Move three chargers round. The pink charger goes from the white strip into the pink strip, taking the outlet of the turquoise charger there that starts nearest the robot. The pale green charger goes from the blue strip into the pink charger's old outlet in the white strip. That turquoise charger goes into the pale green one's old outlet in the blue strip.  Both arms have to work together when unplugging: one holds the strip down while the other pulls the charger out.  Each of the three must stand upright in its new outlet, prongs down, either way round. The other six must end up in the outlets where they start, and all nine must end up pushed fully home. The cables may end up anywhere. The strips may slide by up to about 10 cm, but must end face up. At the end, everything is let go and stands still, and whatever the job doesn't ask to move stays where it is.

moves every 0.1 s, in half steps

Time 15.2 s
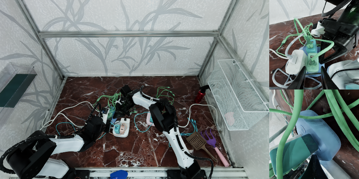C550 R460715367429563467566575499001 L453708364526551582594506467034

R545606482492504462500 L510498497
R545606482492504462500 L510500497
R543606483492504462500 L510500497
R543606483492504462500 L512500498
R545606482492504462500 L512500498
R545606482492504462500 L510500497
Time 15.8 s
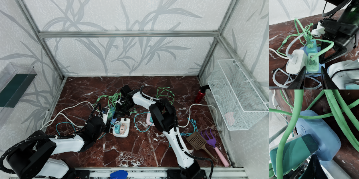C550 R460715367429563467566575499001 L453708364525551583594507468034

R545606482492504462500 L512500498
R545606482492504462500 L510500497
R545606482492504462500 L509500498
R545606482492504462500 L507500499
R545606482492504462500 L507500499
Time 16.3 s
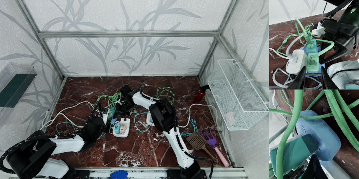C550 R460715367429563467566575499001 L453708364525550583595506468034

R545606482492504462500 L506500501
R545606482492504462500 L506500501
R545606482492504462500 L506500501
R545606482492504462500 L504500499
R545606482492504462500 L504500499
R545606482492504462500 L504500499
R545606482492504462500 L504500499
R545606482492504462500 L504500499
R545606482492504462500 L504500499
R545606482492504462500 L504500499
R545606482492504462500 L504500499
R545606482492504462500
R545606482492504462500 L501502504
R543606483492504462500 L499502508
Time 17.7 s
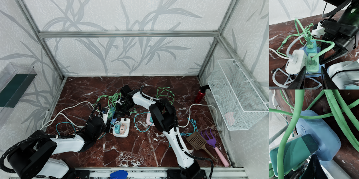C550 R460715367429563467566575499001 L453708364525550583595506468034

R545606482492504462500 L502504509
R545606482492504462500 L506506508
R545606482492504462500 L508504506
R545606482492504462500 L510504502
R545606482492504462500 L508502501
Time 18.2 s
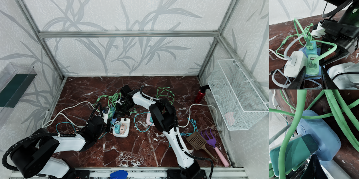C550 R460715367429563467566575499001 L453709365525550583595506468034

R545606482492504462500 L506502501
R545606482492504462500
R545606482492504462500
R545606482492504462500
R545606482492504462500
R545606482492504462500
R545606482492504462500
R545606482492504462500 L500500500500502500467
R545606482492504462500 L500500500500500500467
R545606482492504462500 L508480501506502495475
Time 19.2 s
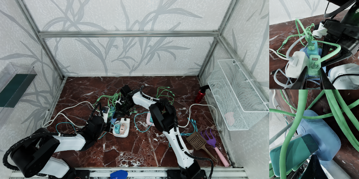C550 R459715367429563467566575499001 L453709365524550583595506469026

R545606482491504461500 L511460504512502490475
R545606482492504462500 L513440507518502488475
R545606482492504462500 L517420512525500483490
R545606482491504461500 L520400515531500478490
R545606482491504461500 L522380521538500474490
R544606485492504462500 L518380516529500479490
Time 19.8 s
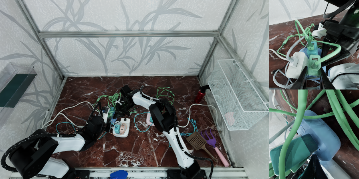C550 R459715367429562467566575499001 L453707365524549584595506469026

R544606485492504462500 L514380511523500484490
R546606483491504461500 L511394507514500489490
R546606483491504461500 L500430500502498499490
R544606485492504462500 L491456495494498505490
R544606485492504462500 L483478488486496511490
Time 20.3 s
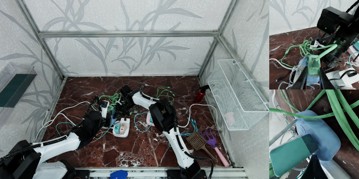C550 R459715367429562467566575499001 L456691366529543585594503466026

R544606485492504462500 L477498485484496513490
R546606483491504461500 L479506486486494511490
R546606483491504461500 L478506489494494508490
R544606485492504462500 L482500494497494505490
R544606485492504462500 L485492497501494502490
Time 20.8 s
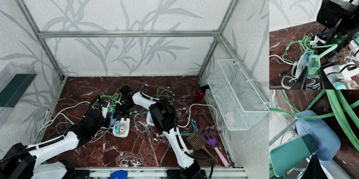C550 R459715367429562467566575499001 L455693364527551581594505465026

R544606485492504462500 L486488499503494500490
R546606483491504461500 L487484500504494499490
R546606483491504461500 L488486502504494499490
R544606485492504462500 L490494503503494500490
R544606485492504462500 L491500502
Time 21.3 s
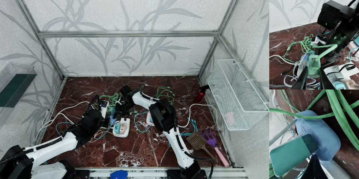C550 R459715367429562467566575499001 L454691364527550582594505466026

R544606485492504462500 L493502501
R544606485492504462500 L496502501
R546606483491504461500
R546606483491504461500
R544606485492504462500
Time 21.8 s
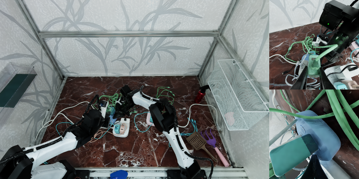C550 R459715367429562467566575499001 L454691364525550583594506468026

R544606485492504462500
R534578488494502471500
R522550492496502480500
R512522496497500490500
R502496499499500498500
R518472506
R535450515
R549428519
R550402526
R550386529507500502500
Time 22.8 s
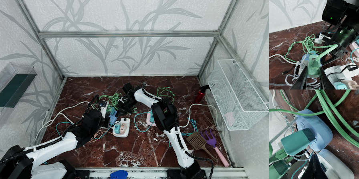C550 R465711369431563465569573496001 L454691364525550583594506468026

R543376521508498504500
R532366508507496505500 L511496504495494494490
R523358499507496505500 L522492511490488488490
R519354495507498505500 L530486517486482480490
R516386492504498505500 L524488514490486485490
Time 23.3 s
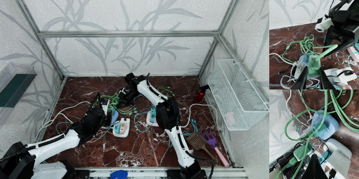C550 R467693373430564467568573498001 L457690366525551582596498472026

R540404486501508504500 L521490514487482484490
R563414482498518507500 L523494512483480483490
R571410483499524508500 L528492516482480481490
R576406495507532515500 L530488517482476478490
R575416501511536520500 L530492517480474478490
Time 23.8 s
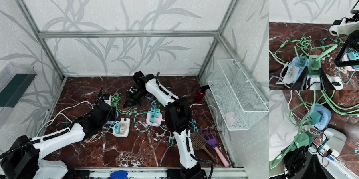C550 R480686368428564472568572486001 L463687369523555580597484483026

R564436499508532519500 L526498513481476480490
R563444505506534521500 L526500513480476478490
R565448507508534522500 L526502513478474479490
R560450500508530522500 L523504512480476482490
R564444502511532522500 L527504511479476481490
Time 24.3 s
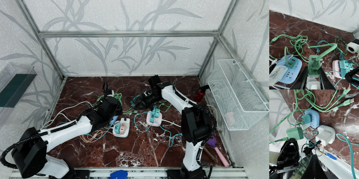C550 R495685366421560488561573469001 L470684372521560577595468499026

R567442503511534522500 L527508511478474479490
R561446499509530521500 L524508511479476484490
R565448501509532521500 L526510513479476481490
R568450501511532520500 L526512510478474479490
R563456498508530516500 L523514509479476484490
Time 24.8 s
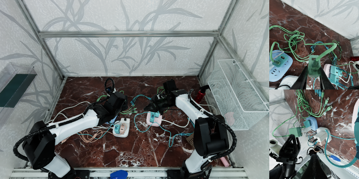C550 R510683364417556506548576456001 L477684376520564574588455516026

R567454497508530516500 L528514508478476482490
R570454494510532518500 L529514507476476481490
R565458494508528516500 L526516507478480482490
R569462493508530516500 L528518506478480482490
R570462494508530516500 L532522505474480480490
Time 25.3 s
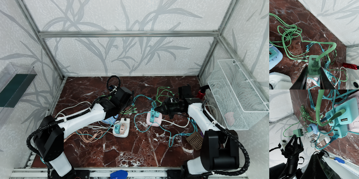C550 R525682363418552524533577445001 L483683380519568571577445532026

R565468491507528515500 L531520503475482482490
R553492493509522514500 L533520502476482481490
R542514494510518512500 L533522499475482482490
R539532494509516511500 L533522499475482482490
R525540503512510508500 L534524501475482482490
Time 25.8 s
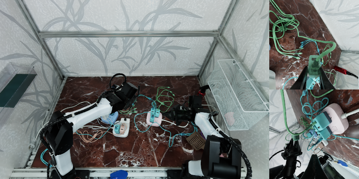C550 R536690360421550535519575437001 L490683383521572566563438547026

R509540511518504506500 L531526500475482482490
R500548516519498505500 L531526500475482482490
R498530517517498505500 L522526495477488488490
R487528526517498505500 L523530494477488488490
R477528532521498504500 L525534495476486486490
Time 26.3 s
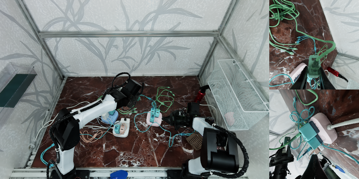C550 R536703360421549537517576438001 L495684386523575562549436559026

R468546534518498503500 L531538500476484483490
R477528529515500503500 L537562504474480480490
R492498532518502500500 L538584502471480480490
R504474533520504499500 L533582499473482483490
R506474526517502499500 L529588497479486484490
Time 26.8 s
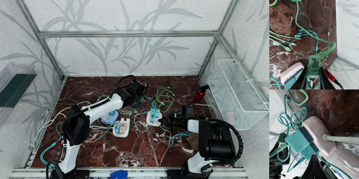C550 R532710361420546537517577439001 L501694388524579556533439572026

R506478521513502500500 L527584501485488484490
R504480517512502498500 L527584501487490484490
R501482514510500500500 L519582498488494492490
R502484512510500500500 L512586493489496496490
R503486510507500499500 L508576491490498498490
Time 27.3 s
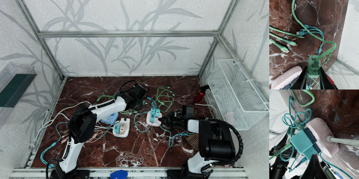C550 R532709363420545539517579442001 L505704390527579555523439576026

R501488507 L506570492492500496490
R501490504 L506566492492502499490
R500494503 L505562491493502501490
L502558490491502502490
L500554487491502502490
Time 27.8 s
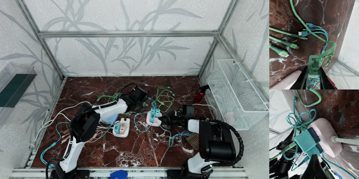C550 R532708364420545540517581443001 L506710390529578555521439576026

L500554487491502502490
L499556486490502503490
L497558487491502505490
L497552487491502505490
L496546485491502505490
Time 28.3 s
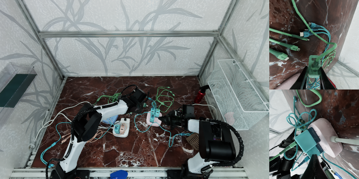C550 R532708364420545540517581443001 L506713390529578555520438576026

L496542485491502505490
L495540484491502505490
L495540484489502506490
L495540484489502506490
L495536484491502505490
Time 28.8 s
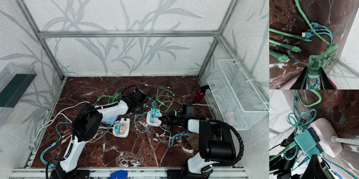C550 R532708364420545540517581443001 L506715390529579554520440577026

L494528487494502505490
L497514490495502504490
L495514491495502504490
L495514491495502504490
L495512491495502504490
L495512491495502504490
L495512491495502504490
L495512491495502504490
L495512491495502504490
L495512491
L495512491
L494512492
L494510492
L494510492
L494510492
L495510494
L496508495498500504514
L496508495498500504509
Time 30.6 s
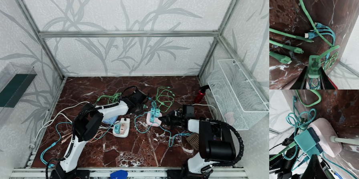C550 R532708363420545540517581443001 L506718388528581552522442579031

L496508495498500504507
L507484512506498495500
L508480516508498494500
L508480516508498494500
L505478509508498494500
L501476502508498494500
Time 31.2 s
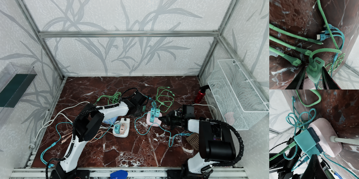C550 R532708363420545540517581443001 L505720387527583550524445580036

L496466493508498494500
L493456485506498495500
L493408485506500498500
L496362488507500499500
L505326493518508506500
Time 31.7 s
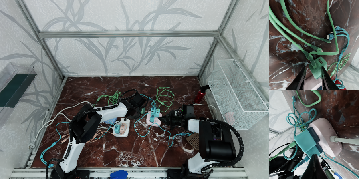C550 R532708363420545540517581443001 L501719379522587544530451582034

L517328515526506497500
L523344528531504488500
L517342525536506497500
L519352520540512508500
L521358526541510503500
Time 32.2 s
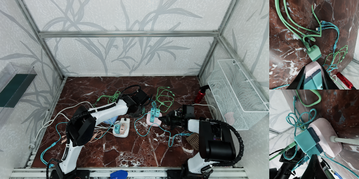C550 R532708363420545540517581443001 L503706376519587545543452576034

L528358521545516505500
L521370516546518509500
L525366515551522512500
L531364513554524513500
L534364511557526513500
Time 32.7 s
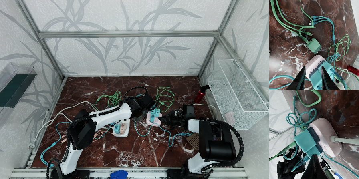C550 R532708363420545540517581443001 L506703369513585550566454560034

L533366512557526513500
L531370513557524513500
L530376512557524513500
L529382510557524513500
L529384507556526511500
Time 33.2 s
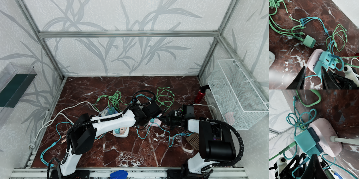C550 R532708363420545540517581443001 L510699363509578561587463534034

L533386506553526511500
L536384507554526510500
L538382505554526510500
L535382505553524508500
L537380504553524508500
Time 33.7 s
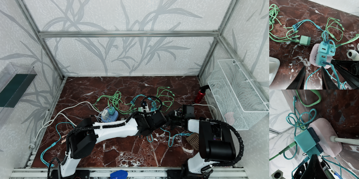C550 R532708363420545540517581443001 L514698357509571570598482505034

L537382504553524505500
L535384502553524505500
L537394501552524504500
L541400503554524503500
L536426512546518493500
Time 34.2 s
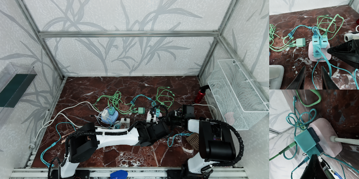C550 R532708363420545540517581443001 L517700351513562578598506479034

L533448522540510486500
L532460530535502477500
L534442532531496472500
L533452535529494469500
L529460533523492468500
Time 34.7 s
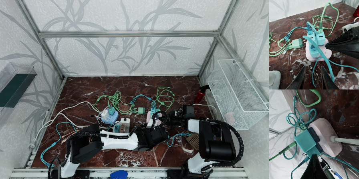C550 R532708363420545540517581443001 L518706351517557581595513471034

L525466531522490470500
L525466531520488471500
L527458533519488469500
L524450532520488468500
L521448532520488468500
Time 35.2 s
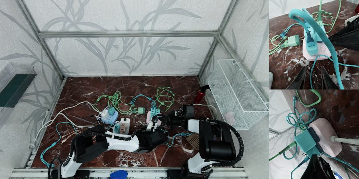C550 R532708363420545540517581443001 L518713351518556581595513470034

L522448531519488469500
L524448532520488471500
L524448532518488472500
L521444532518488472500
L520438530518488472500
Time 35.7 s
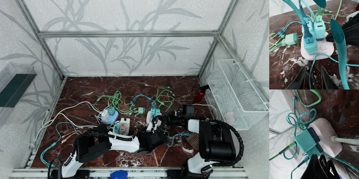C550 R532708363420545540517581443001 L519716351518556581595512470034

L520434530519488469500
L521432529517488470500
L521432529518488472500
L521436526517490473500
L522440524515492475500
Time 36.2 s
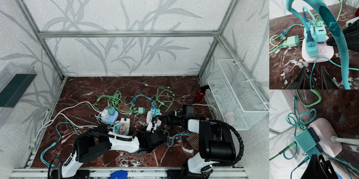C550 R532708363420545540517581443001 L519714352518552584596510473034

L520448518511494478500
L516458513506496482500
L510470510503498487500
L505482506501500492500
L501488502
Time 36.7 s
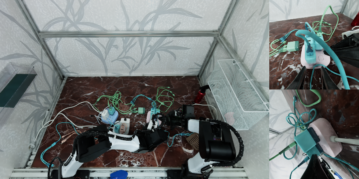C550 R532708363420545540517581443001 L522709355520547586597504475034

L502490499
L500494497
hold
L499504496
L499508496
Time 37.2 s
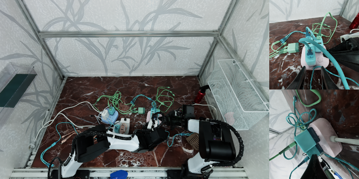C550 R532708363420545540517581443001 L522707355521546586597502476034

L499508496
L499508496
L499508496
L499508496
L499508496
L499508496
L500506497
L499506498
L499504498
hold
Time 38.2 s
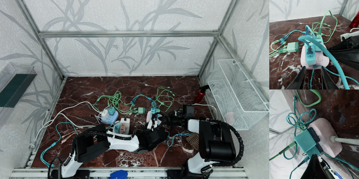C550 R532708363420545540517581443001 L522708355521546586597502475034

hold
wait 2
R485514507498498501500 L498500501
R470528514500494503500 L497502505500498500500
R471534516 L495502507
R480528516 L492502509
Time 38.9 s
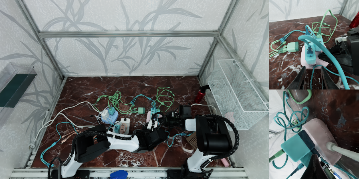C550 R529713364418545536518579441001 L522708355521547586597502475034

R493514516 L492502512500496500500
R496512514 L491502515
R500524503496504495500 L495502522
R504538492487508493500 L499506527
R509550482478510489500 L502506532
